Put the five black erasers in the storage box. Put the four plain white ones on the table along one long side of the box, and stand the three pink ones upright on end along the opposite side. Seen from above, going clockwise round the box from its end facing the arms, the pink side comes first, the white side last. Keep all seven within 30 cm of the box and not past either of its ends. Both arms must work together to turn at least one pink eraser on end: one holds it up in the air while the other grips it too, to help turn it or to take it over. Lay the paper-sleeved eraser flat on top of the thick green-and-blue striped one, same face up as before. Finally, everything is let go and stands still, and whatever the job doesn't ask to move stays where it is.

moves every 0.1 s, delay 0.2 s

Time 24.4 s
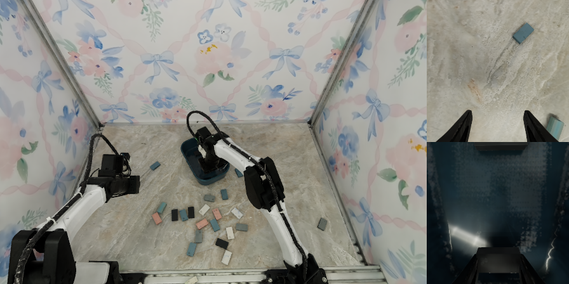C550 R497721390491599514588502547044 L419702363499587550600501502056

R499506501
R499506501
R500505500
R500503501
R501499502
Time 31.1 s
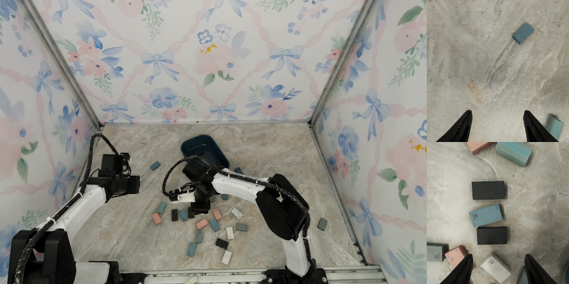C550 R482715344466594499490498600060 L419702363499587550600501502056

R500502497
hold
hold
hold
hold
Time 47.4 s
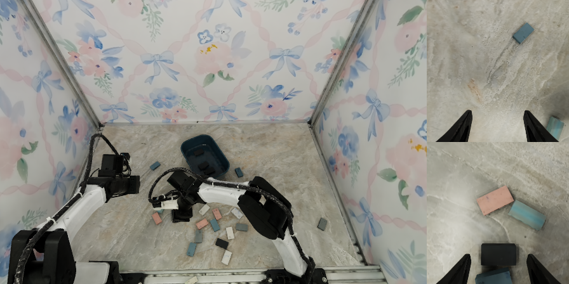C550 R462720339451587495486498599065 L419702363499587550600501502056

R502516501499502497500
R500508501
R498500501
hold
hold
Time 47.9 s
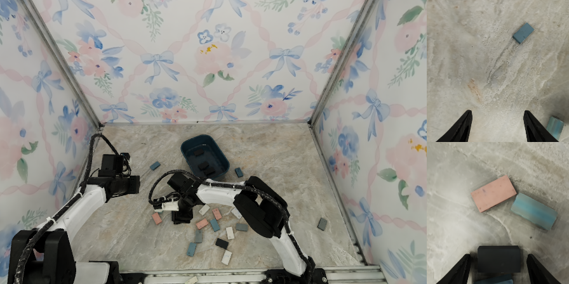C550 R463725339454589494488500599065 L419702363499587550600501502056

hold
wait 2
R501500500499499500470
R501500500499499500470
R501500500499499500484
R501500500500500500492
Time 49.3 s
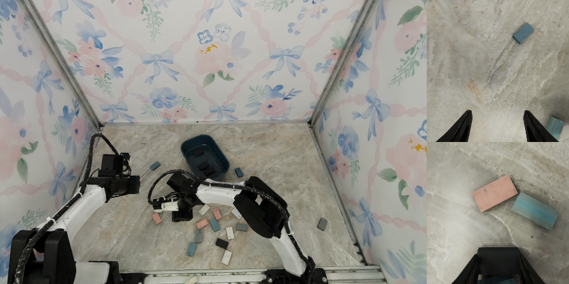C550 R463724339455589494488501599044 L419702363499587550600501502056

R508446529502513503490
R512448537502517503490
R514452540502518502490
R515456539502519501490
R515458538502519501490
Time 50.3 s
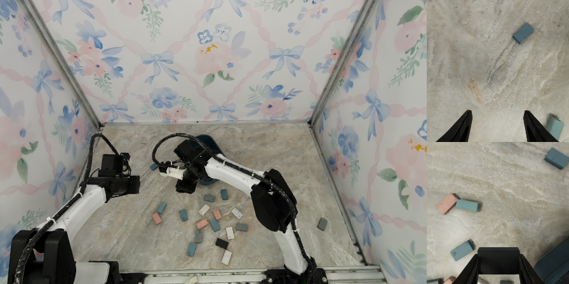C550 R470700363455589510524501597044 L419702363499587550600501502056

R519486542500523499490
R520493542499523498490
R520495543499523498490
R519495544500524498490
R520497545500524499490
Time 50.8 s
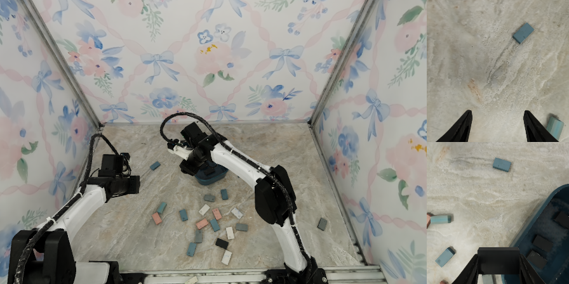C550 R475693380458588522548501588044 L419702363499587550600501502056

R520503544500524499490
R521508543500523499490
R520516540500522499490
R518522537500521499490
R515528531501518499490
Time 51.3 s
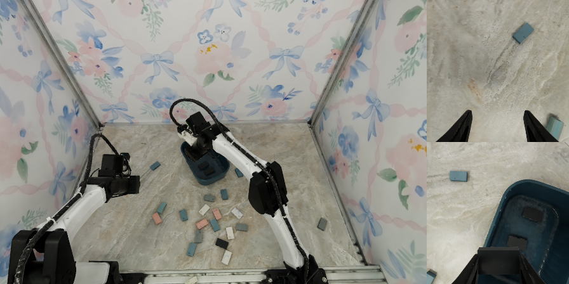C550 R481696396466589531569502572044 L419702363499587550600501502056

R511530529502515500490
R508531525504512500490
R506532521504510500490
R505528517504507500490
R503524515504506501490
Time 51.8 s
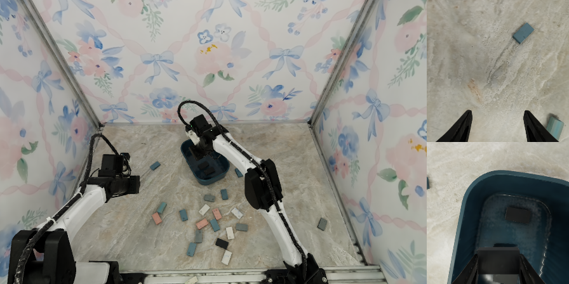C550 R484709403472590534580502561044 L419702363499587550600501502056

R502519514504504501490
R502516513505504501490
R502514512504504500490
R503514510503504500490
R502511510504503500490
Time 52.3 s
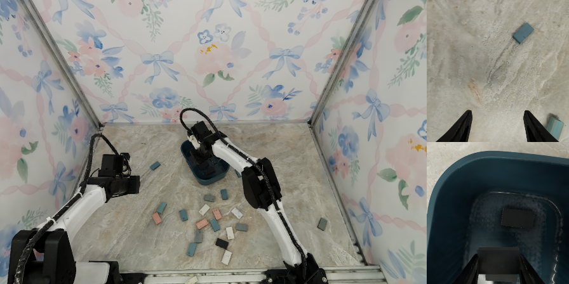C550 R485717405473590535581502559044 L419702363499587550600501502056

R503510509504503500490
R504511508503503500490
R503510508503503500490
R503507509503503500490
R503506508503503500490
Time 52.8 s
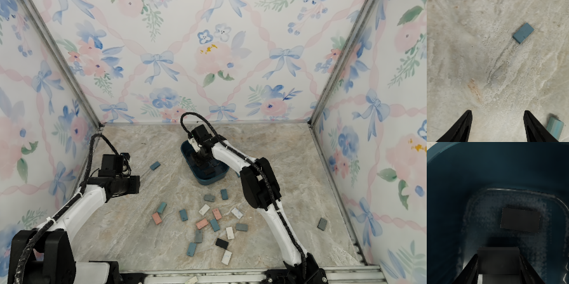C550 R484721405472589535581502558044 L419702363499587550600501502056

R504505507502503499490
R504504506502503499490
R504503506502503499490
R504502507502503499490
R504502506502502499490
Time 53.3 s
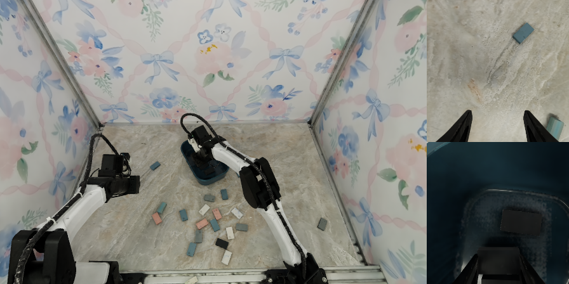C550 R484722406472589536581502558044 L419702363499587550600501502056

R503502504
R502500503
hold
hold
hold
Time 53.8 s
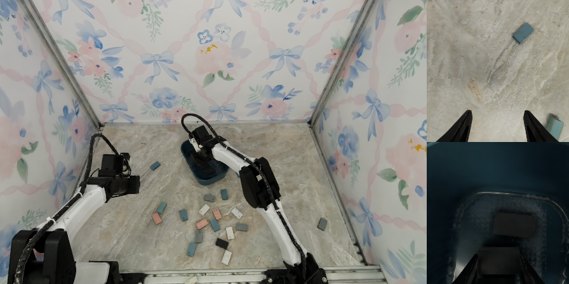C550 R485723407474589538582500557044 L419702363499587550600501502056

hold
R500500499500500500518
R500500499500500500518
R500500499500500501513
hold
R499497500
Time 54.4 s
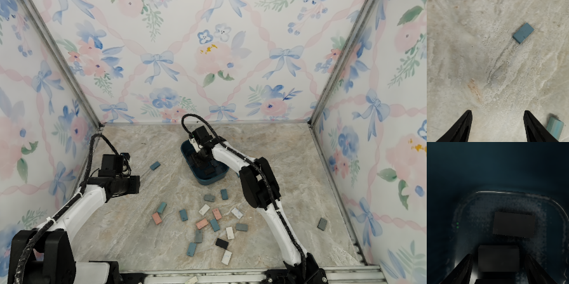C550 R485723407474589538582500557060 L419702363499587550600501502056

R499495501
R499484501 L509501495499506500500
R499473500 L518501490499512500500
R500459500 L527502484498518500500
R501446500 L535503478497523500500
R507440497502502501500 L537504474497526500485
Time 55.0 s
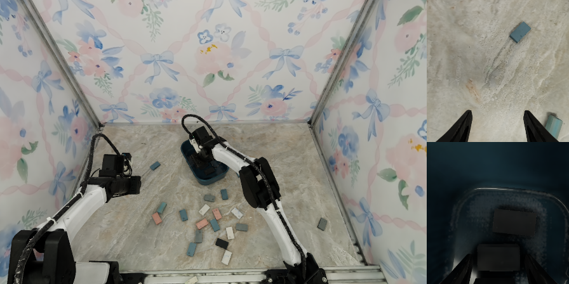C550 R486722407475589537583500556060 L422702362502587550600501495056

R515439491501503501500 L538505472497527501485
R525442485501505501500 L537505471496528501492
R531447483502506501500 L538505472497528501500
R537460479501507500500 L537505472497527501500
R538469480502508500500 L537506471497527501500
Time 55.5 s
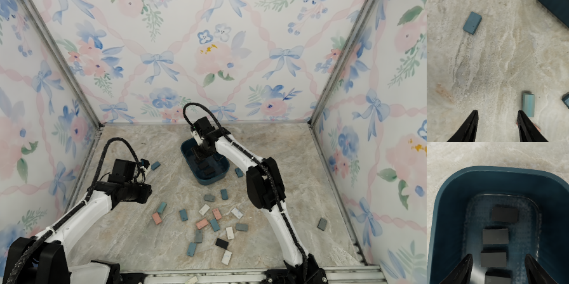C550 R491706404475589538585501553060 L437703355517588544593501463042

R538476481502509501500 L536506471497527502500
R537478482503509501500 L536506472497527502500
R536477484505509502500 L535506471497527502500
R536477485506509502500 L535506472496527502500
R536479485506509502500 L535507473496527502500
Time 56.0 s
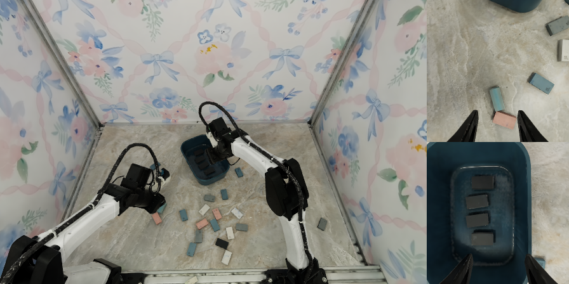C550 R507701394481591538590501544061 L452704346528589535575502434042

R536481486506509502500 L536507474496527502500
R537485486506509502500 L537503476498527501500
R537487485505509501500 L538501477499527501500
R537489484505509501500 L538501477499527501500
R537489485505508501500 L537502477498527501500
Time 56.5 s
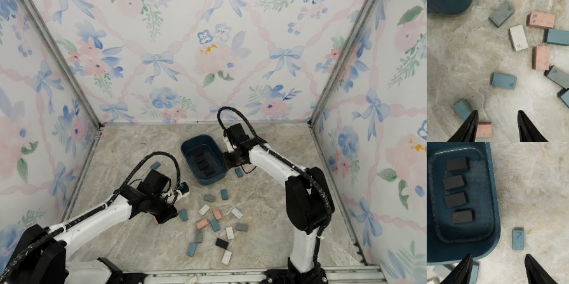C550 R523699386485590541594501533061 L467707337535591521549501413042

R537491484505508501500 L537503476498527501500
R537492484505508501500 L536503476498526501500
R536493484505508501500 L537504475499527502500
R536495484505508500500 L536505475499527502500
R536496484504508500500 L536506475499527502500
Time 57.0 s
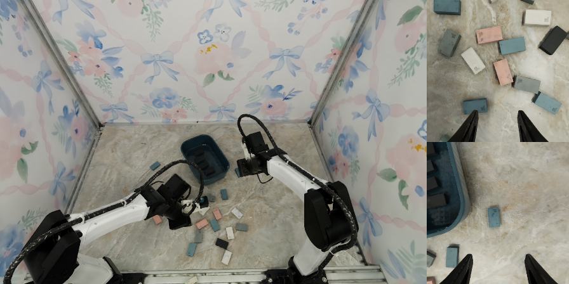C550 R538700379489589544597501523061 L480708330537592509521501402042

R536497483504508500500 L535506474498526502500
R536498483504507500500 L534507475498525502500
R533498485504506500500 L531507476498523502500
R523496490504504500500 L521506481498518501500
R517496493504502500500 L516507483498515501500
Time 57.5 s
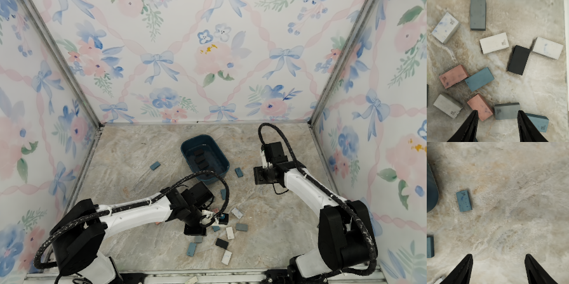C550 R556702370496589546600501508061 L497711321535594497485502401042

R514497494503501500500 L513507485498513501500
R514498493 L514507487498512501500
R512497494503500500500 L512506487498511501500
R508496495 L509505489498509501500
R506496496503499500500 L507504490497507501500
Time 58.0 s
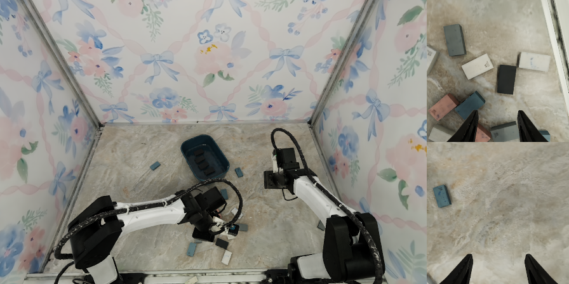C550 R563703367499588547600500502061 L503714317533594492471502404042

R505496497 L506505491497506501500
R505496497 L505507491497505501500
R505496497502499500500 L504508491497505501500
R504496498 L504506491497504500500
R501495499 L504503493498503500500
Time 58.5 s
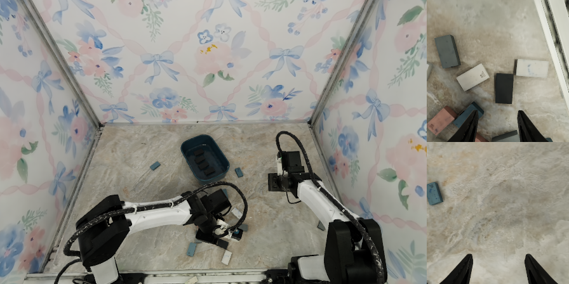C550 R566704365500588548600500500061 L505715316532594491466502406042

R499496499 L504501495498503499500
R498495500502498500500 L504501495498503499500
R498495500502498500500 L504501496498502499500
R498495500502498500500 L504501496498502499500
R498495500502498500500 L503501496
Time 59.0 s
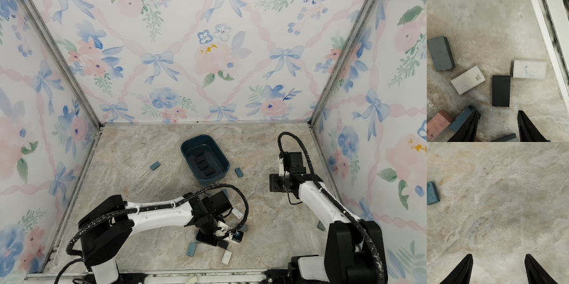C550 R567704365500588548600500500061 L506716315531595490464502407042

R498496500 L502500497
R499497500 L501499498
hold
hold
hold
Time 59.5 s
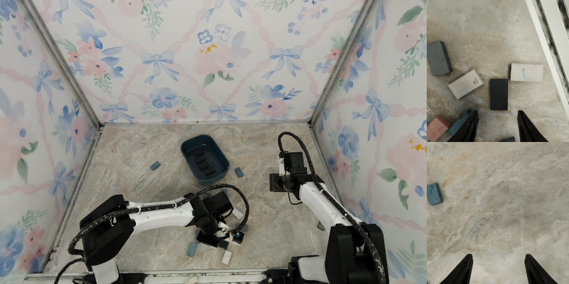C550 R567702365499587550600500501061 L507717314531594488463500407042

hold
L502507499
L503512498
L503512499
L502512499
L501512499
L501513498
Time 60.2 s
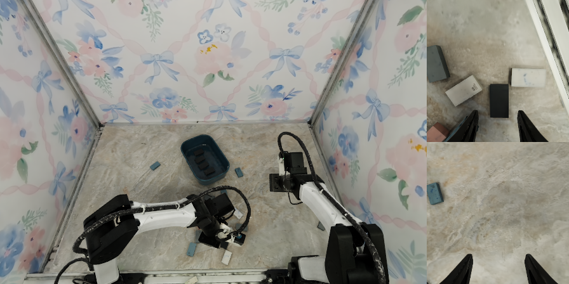C550 R567702365499587550600500502061 L508719314532594488462501408042

L499514497
L497513497499498502500
L496513498499497502500
L496514497499497502500
L495514497499497502500
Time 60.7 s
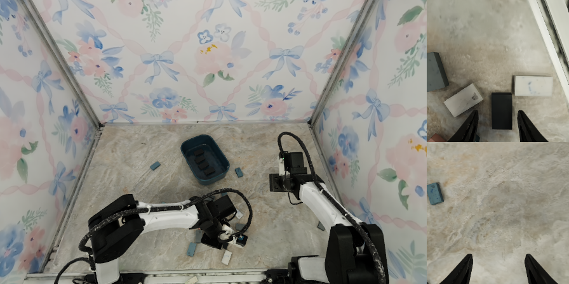C550 R567702365499587550600500502061 L510721314533594488461502408042

L495511497499498503500
L494509498499498503500
L494507499499498502500
L494505499499498502500
L494505499500498502500
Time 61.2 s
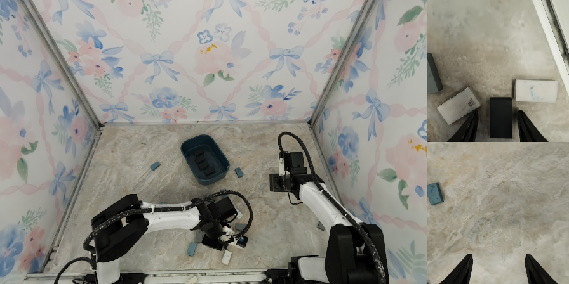C550 R567702365499587550600500502061 L511724313533594487462501408042

L494505499
L495504500
L498502501
hold
hold
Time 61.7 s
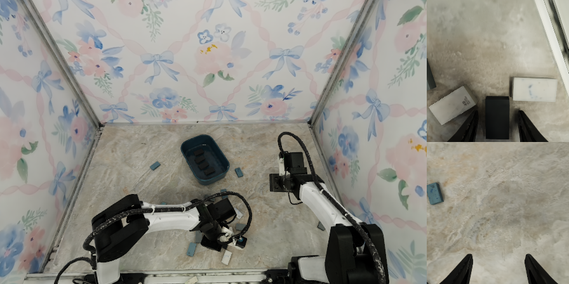C550 R567702365499587550600500502061 L509725313531594487463499407042

hold
hold
hold
hold
hold
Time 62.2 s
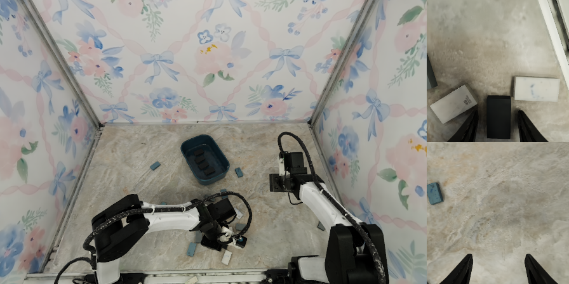C550 R567703365499587550600500502061 L509725313531594488463500407042

L500500499500500500469
L500500499499500500469
L500500499499500500484
L500500500500500500488
L500500500500500500488
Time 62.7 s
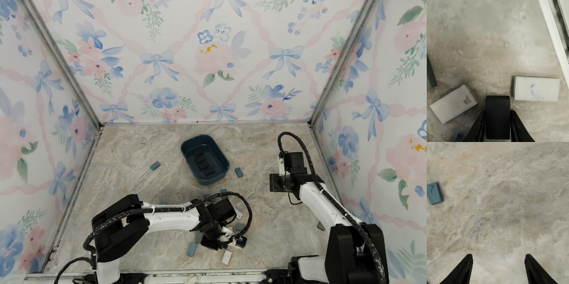C550 R567703365499587550600500502061 L509725313531594488463500407024

L500500500499500500488
L500489500
L500478500
L499467509500496500490
L500457518500492498490
L499454530501487497490
L496455539501483497490
L493461543501480498490
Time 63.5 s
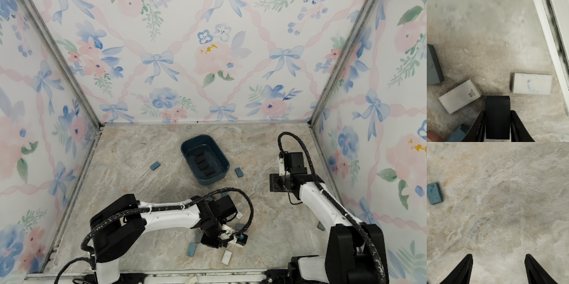C550 R567703365499587550600500502061 L509718316530595488468499405024

L492466542501479499490
L492468542501479499490
L493468544501479499490
L493470546501478499490
L492475546501478500490
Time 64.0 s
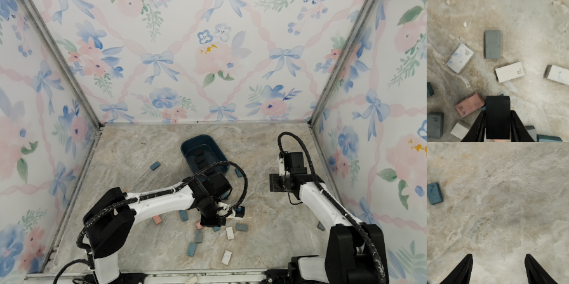C550 R567703365499587550600500502061 L507710330533594496490499400024

L491482545500478501490
L490487544499478502490
L490488545499477502490
L490487546500477501490
L490487547500477501490
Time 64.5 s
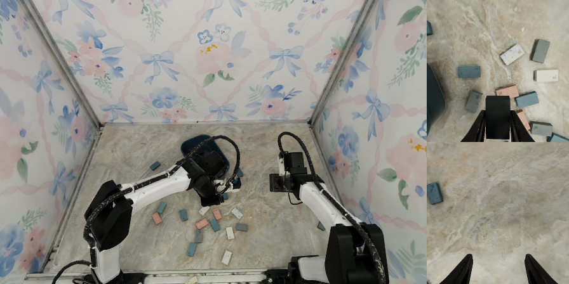C550 R567703365499587550600500502061 L505702350534594507520500402024

L490488547500476501490
L490491548500476501490
L489493547500476501490
L488496547500476501490
L487497547500476501490
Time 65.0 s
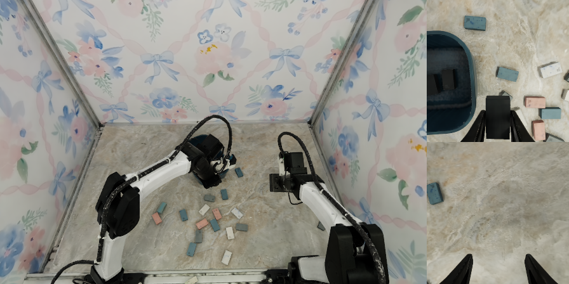C550 R567703365499587550600500502061 L502699368531594516547500412024

L488500547500476501490
L488503546500476501490
L488510544500477501490
L487516541500477501490
L488523535500480501490
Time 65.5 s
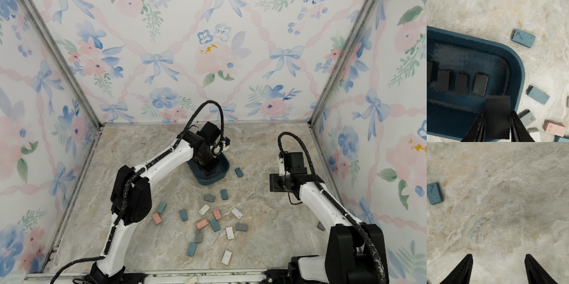C550 R567703365499587550600500502061 L500701386525594524570499428024

L490525529500484501490
L492519523502488500490
L496514520504492499490
L498509517505495499490
L498512514504496499490
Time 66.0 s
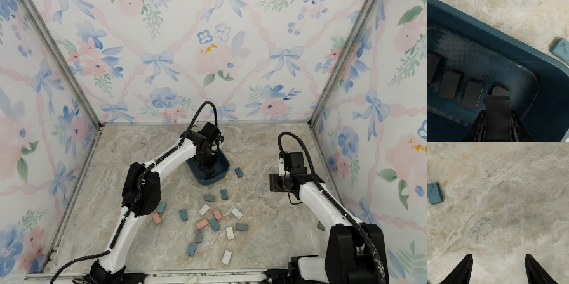C550 R567703365499587550600500502061 L497712393519595524581498441024

L497514512503497500490
L496515511502497500490
L495514510502497501490
L495512509502497501490
L495511509502498501490
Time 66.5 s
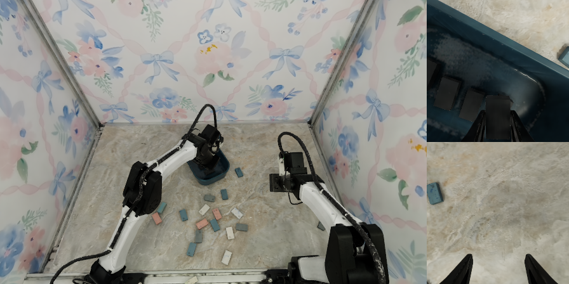C550 R567702365499587550600500502061 L498716395520594526582498443024

L496511508502498500490
L495509508502498500490
L495507508
L496503509503498500490
L496501508503498500490
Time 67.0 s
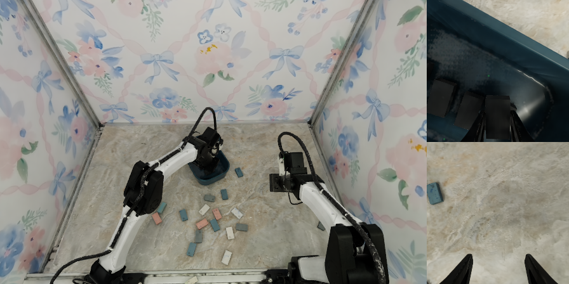C550 R567702365499587550600500502061 L498720395520595526582498443024

L496502507
L495500507
L496498507
L497499505
L498499503
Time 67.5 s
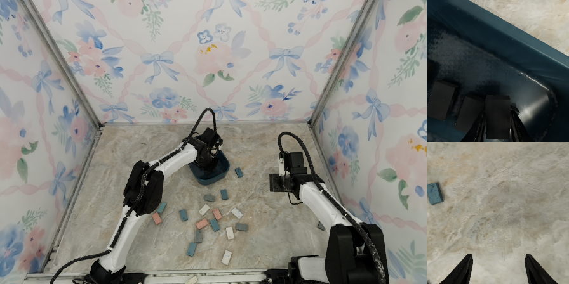C550 R567702365499587550600500502061 L497721396520594527583499444024

hold
hold
hold
L501500499500501500514
L501500499500501500514
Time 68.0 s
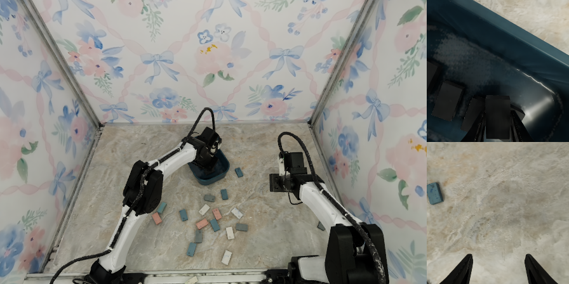C550 R567702365499587550600500502061 L496720397519594529583500445024

L501500499500501500510
hold
hold
hold
R496501497501498500500 L501490499
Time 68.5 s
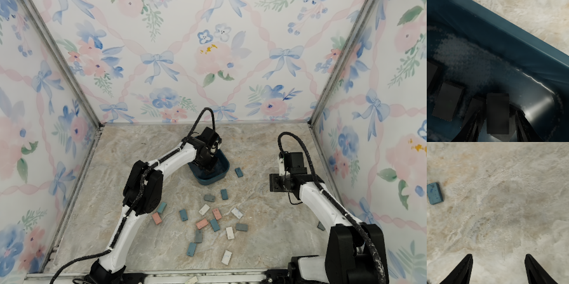C550 R567702365499587550600500502061 L496720397519594529583500445037

R493501495501496500500 L500479499
R487502491502493500500 L499465498
R483504488503490500500 L498453498500500500500
R478505486504487500500 L489450494500498500500
R478504486504486500500 L481452489500496500500
R478503488505486501500 L469457483500494500500
R477503489505486501500 L462457483502492499500
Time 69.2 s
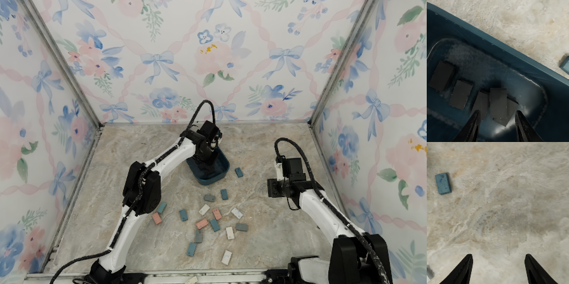C550 R563703359495585552599500511061 L496710397519594529583500445037

R477504488505486501500 L458461484503490498500
R476504488505486501500 L460465488506489497500
R477504488505486501485 L461471490507489496500
R476504489505486501485 L462475491507489496500
R476504489505487501491 L463477492508489496500
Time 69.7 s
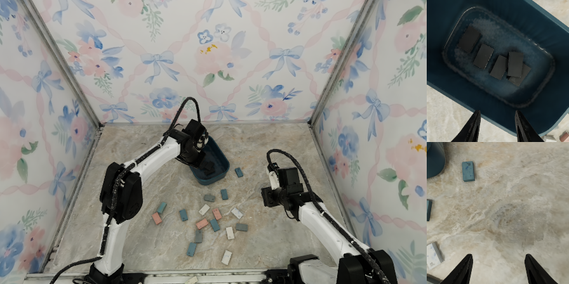C550 R555704353485583554597500526054 L480702387515595529589500454037

R476504489504487502500 L463478493508489496500
R477505488504487502500 L462480492508489496500
R478505488505487502500 L462482492508489496500
R477506488505486502500 L462484491509489497500
R476505488505486502500 L462486491509489497500
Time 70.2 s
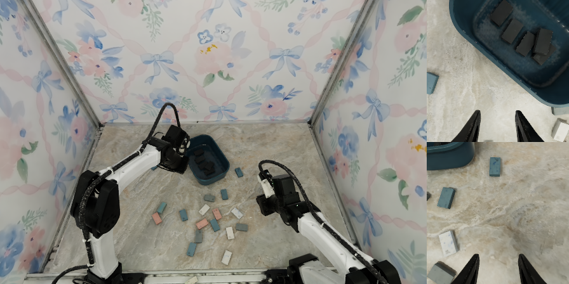C550 R548706349477580555592500539045 L465701381512594533593500464037

R476505489505486503500 L462487491508490497500
R476506489504487503500 L462488492508490497500
R476507489504487503500 L461489492508490497500
R475507490504487503500 L462491491508490498500
R475507490505487503500 L463491491508490498500
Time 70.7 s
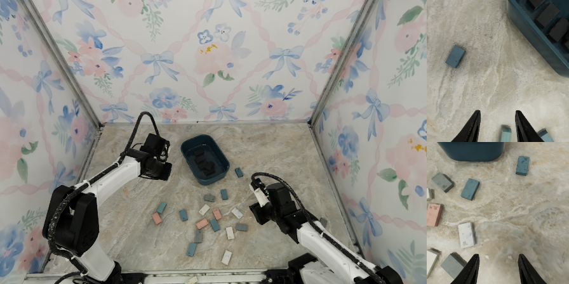C550 R540709343466577553584500554045 L447701373508592538598500478037

R476507491505488503500 L463492491508491498500
R478508493505489503500 L463493491508491499500
R480508495505491503500 L466494492508492499500
R484507497504493503500 L476493495507495499500
R487505499503494503500 L481492497507496499500
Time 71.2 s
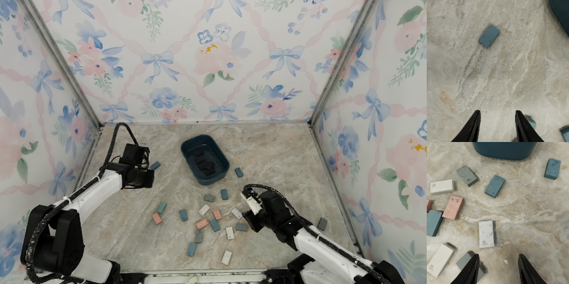C550 R533712339458575551577500563045 L433703367504590543600500491037

R489503501503495502500 L484492499506497499500
R490504501502496502500 L485493498506498500500
R491505499502496502500 L487493499505498500500
R493505498501496501500 L490492499505499500500
R494504498501497501500 L494491501505500499500
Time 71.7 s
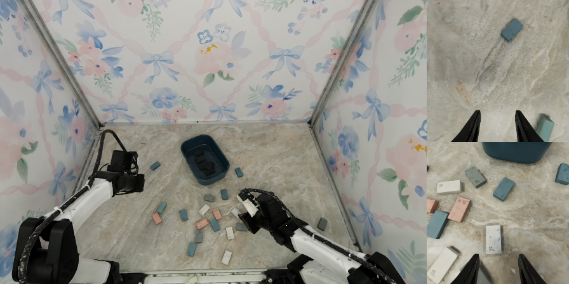C550 R530714339455573551574500567045 L424704364500589545600501499037

R494504499501497501500 L494491501505500499500
R494504499501497501500 L494492500504500499500
R494506498500497501500 L493493500504499499500
R494506498500497501500 L493493500504499499500
R495505498500497501500 L495493500504500499500
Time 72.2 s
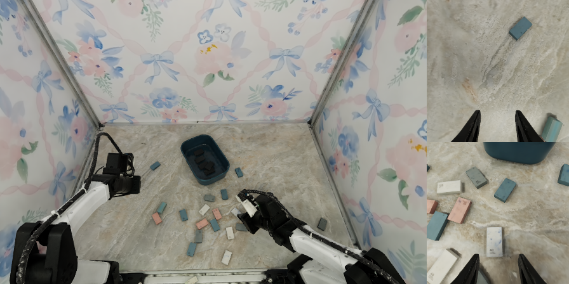C550 R530715339454573551574500567045 L421705363499589546600501501037

R495504497 L498491501504501499500
R496503497 L500491502504501499500
R496503497 L501490503504501499500
R496504497 L501491503504501500500
R497503497 L501491502504501500500
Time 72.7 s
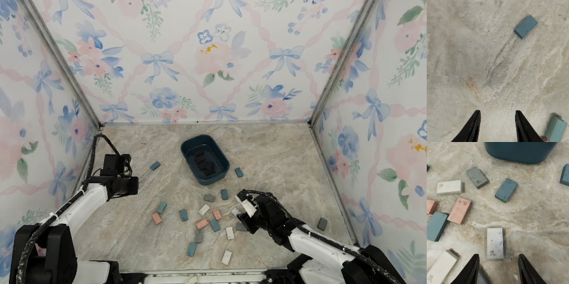C550 R529715339453572551573500568045 L419705362498588547600501503037

R498502499 L501492502503501500500
L501496501
hold
hold
hold
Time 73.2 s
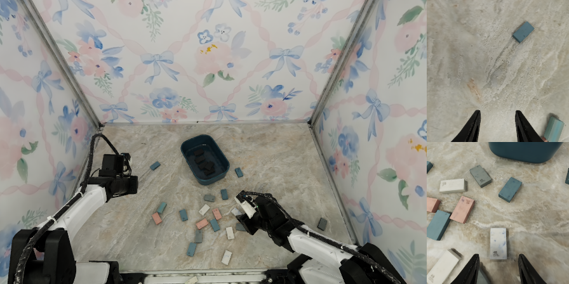C550 R528716338452572550572501569045 L419703363499587549600501502037

hold
R498506502
R496511503
R497511503
R497509505
R496504508503501501500
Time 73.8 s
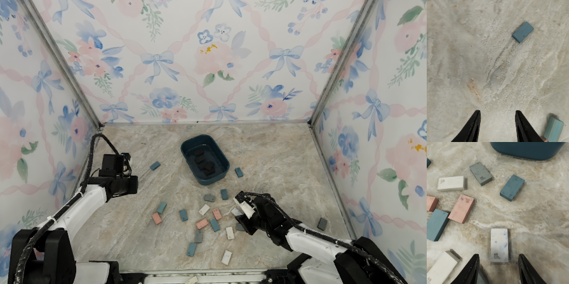C550 R528720338452574547571501570045 L419703363499587549600501502037

R495505508503501501500
R496505507
R498502506502502501500
R498502507502502501500
R498503507
